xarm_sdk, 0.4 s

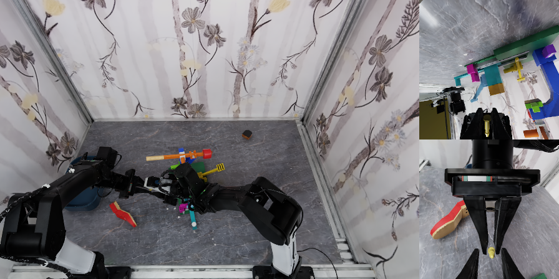R 267 142 136, 21 90 -39, 96 -12 26, 23. L 278 171 119, 7 -77 -64, 97 -11 24, 8. Camera -128 -65 903, 64 0 -77, 0 -100 0
right.set_servo_cartesian([267.4, 142.4, 136.1, 146.5, -62.5, 113.6])
right.set_gripper_position(218)
left.set_servo_cartesian([277.6, 170.9, 119.1, 159.6, 47.0, 68.5])
left.set_gripper_position(73)

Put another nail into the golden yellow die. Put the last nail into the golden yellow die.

right.set_servo_cartesian([271.1, 144.4, 135.4, 145.5, -62.2, 113.4])
right.set_gripper_position(227)
left.set_servo_cartesian([277.5, 170.8, 119.4, 159.6, 47.0, 68.5])
left.set_gripper_position(0)
